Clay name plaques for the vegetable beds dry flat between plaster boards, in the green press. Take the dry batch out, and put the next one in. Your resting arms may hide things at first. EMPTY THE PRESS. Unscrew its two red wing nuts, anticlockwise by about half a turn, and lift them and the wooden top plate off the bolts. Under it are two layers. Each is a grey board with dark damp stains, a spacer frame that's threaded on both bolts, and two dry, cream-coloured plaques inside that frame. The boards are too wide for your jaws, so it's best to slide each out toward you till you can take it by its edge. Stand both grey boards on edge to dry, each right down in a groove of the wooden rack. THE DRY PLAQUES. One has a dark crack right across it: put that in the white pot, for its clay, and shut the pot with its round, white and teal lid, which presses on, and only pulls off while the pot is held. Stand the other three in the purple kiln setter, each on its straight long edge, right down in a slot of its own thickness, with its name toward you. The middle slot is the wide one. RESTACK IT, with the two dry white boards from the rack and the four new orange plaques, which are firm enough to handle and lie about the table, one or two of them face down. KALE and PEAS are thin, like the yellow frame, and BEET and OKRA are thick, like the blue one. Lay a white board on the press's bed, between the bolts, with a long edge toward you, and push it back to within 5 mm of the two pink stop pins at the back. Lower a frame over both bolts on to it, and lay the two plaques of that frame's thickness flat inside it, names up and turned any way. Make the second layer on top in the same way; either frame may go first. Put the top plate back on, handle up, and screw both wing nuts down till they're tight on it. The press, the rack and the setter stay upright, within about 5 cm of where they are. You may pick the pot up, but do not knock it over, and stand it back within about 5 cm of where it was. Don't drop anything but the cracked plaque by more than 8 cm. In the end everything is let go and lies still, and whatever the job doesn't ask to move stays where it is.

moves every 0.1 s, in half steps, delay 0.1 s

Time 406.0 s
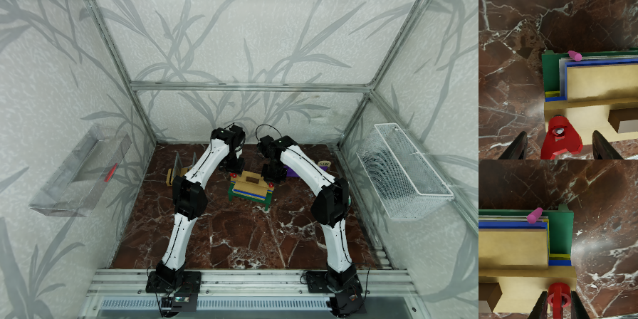C551 R538688365499600499596501472020 L496686379512599506595490470059

L500498500497396500500
L493502502491366492500
L492504503488348489500
L493508502487338488500
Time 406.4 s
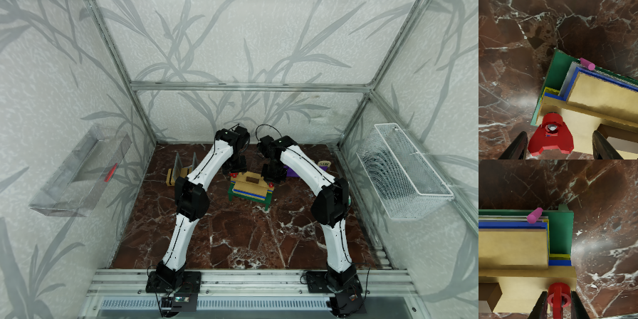C551 R538688365499600499596501472020 L498685378509599509598490515059

L493512502487334488500
L492516500485340489500
L490518499485346492500
L493520499487370494500
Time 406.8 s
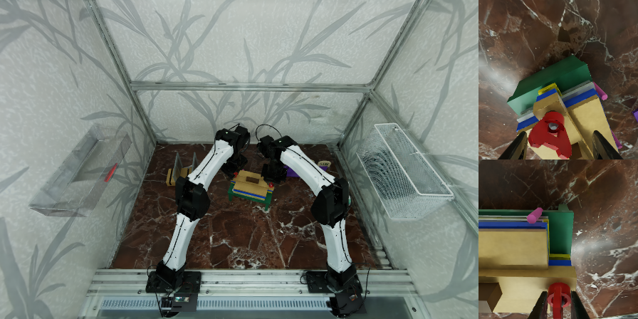C551 R538688365499600499596501472020 L498686378509599510560487579059

L491516498490390496500
L491510498493426499500
L491508498496456502500
L491508498496476502500
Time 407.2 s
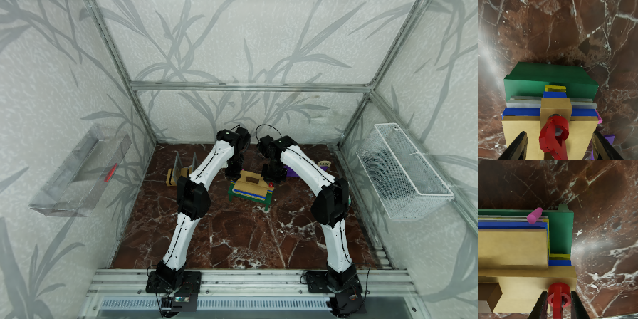C551 R538688365499600499596501472020 L498688378507599510514490598059

L491508498496488504500
L493508496496494504500
L493508496496496504500
L491506495
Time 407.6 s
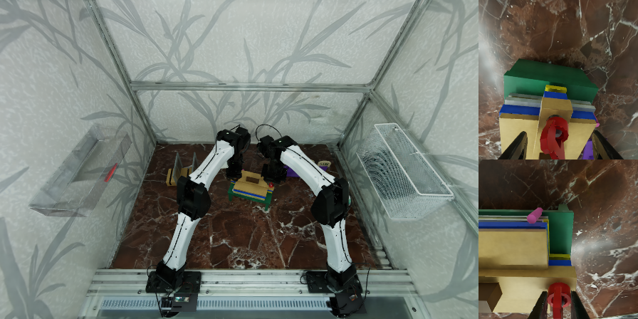C551 R538688365499600499596501472020 L498688379507599509508490599059

L493502493
L494500495
L496500496
hold
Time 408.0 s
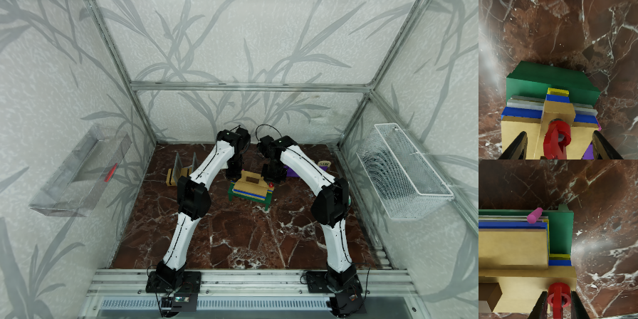C551 R538688365499600499596501472020 L497688378505599509507491599059

hold
hold
hold
L500500500500500500460
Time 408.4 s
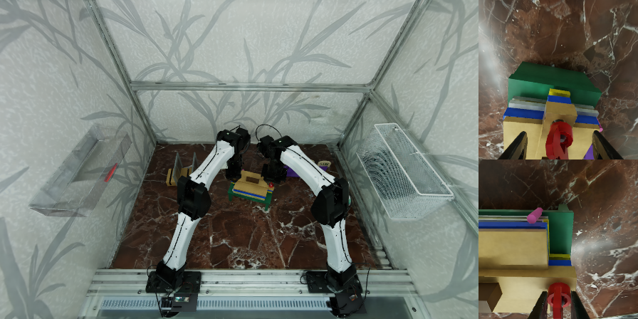C551 R538688365499600499596501472020 L497689378505600508507492599059

L500500500500500500460
L500500500500500500460
L500500500500500500478
L500500500500500500479
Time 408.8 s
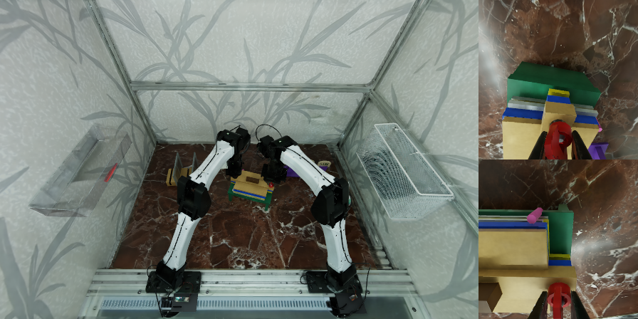C551 R538688365499600499596501472020 L497688378505600508507491599021

L500500500500500500479
L500500500500500500479
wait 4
L500500500503534503490
L500502500503566505490
L500502500505596510490
L500502500505616510490
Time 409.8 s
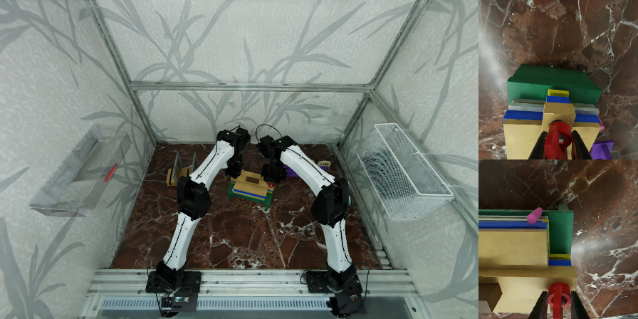C551 R538688365499600499596501472020 L497689378505600508517491598021

L500500500500500500490
L500500500500500500490
L500500500500492500490
hold
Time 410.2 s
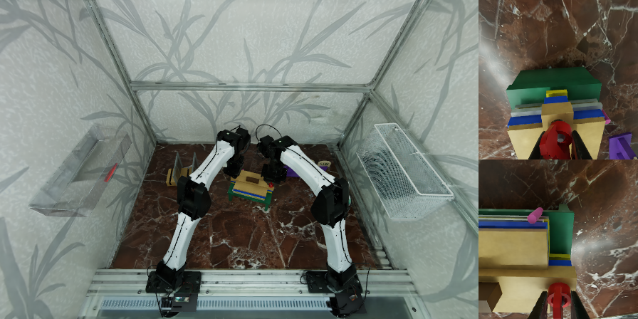C551 R538688365499600499596501472020 L497689378505600508532491594021

hold
L500500500500500500539
L499500499500500500539
L500500500500500500530
hold
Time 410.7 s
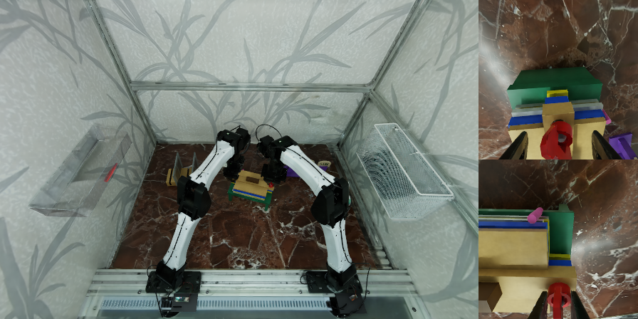C551 R538688365499600499596501472020 L497689378505600508532491594058

hold
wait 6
L499498501505540507500
L497496500508580512500
L497498500510614519500
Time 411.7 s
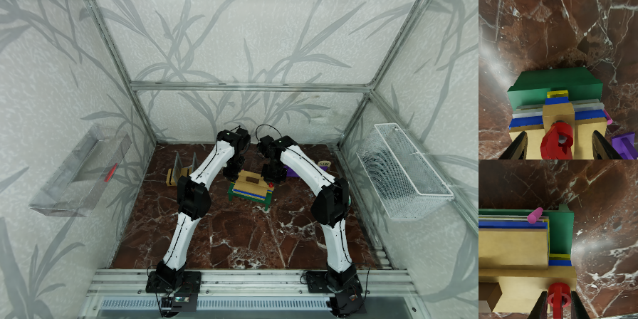C551 R538688365499600499596501472021 L497689378504600508539491592059

L499498501510630522500
L500494503508640521500
L503490503507646519500
L504490501512648516500
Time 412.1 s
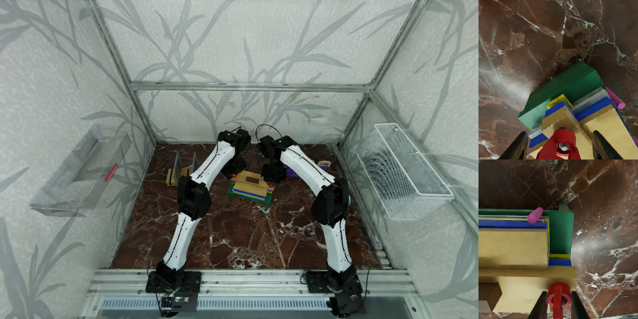C551 R538688365499600499596501472021 L495690378500600508583495555059

L506490503516648512500
L506488503520650505500
L510482507523650499500
L515482511519652493500
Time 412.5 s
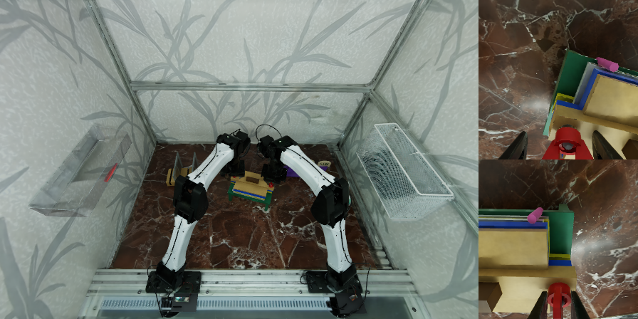C551 R538688365499600499596501472021 L494691377501599511599500489059

L516482512515652492500
L516482512511652491500
L516482506508652491500
L520482505508612491500
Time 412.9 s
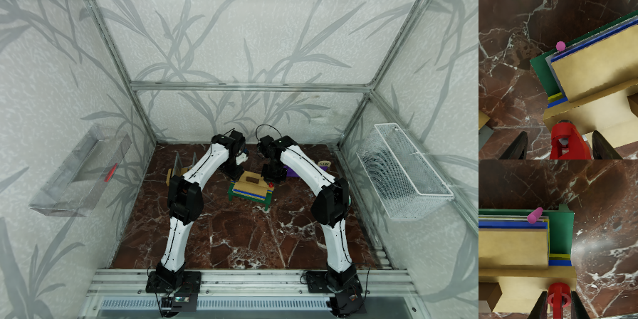C551 R538688365499600499596501472021 L494690378510599509569500428059

L521492500504572493500
L517504493500540494500
L515504498498522493500
L516500501500512492500
